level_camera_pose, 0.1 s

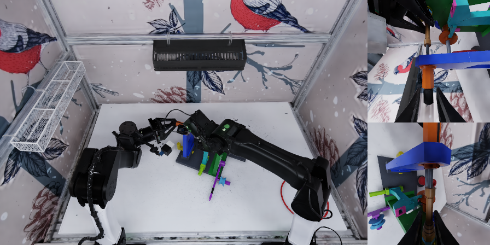R 92 643 488, 6 71 70, 27 -69 68, 23. L -45 647 547, 89 -7 45, 4 100 9, 30. Camera 876, 0 76 65, 100 0 0
R523661372506571570527431568023 L489662387589493545504600509030

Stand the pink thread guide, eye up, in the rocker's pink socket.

R522660372504571571528431567024 L489662387589493544504600507030
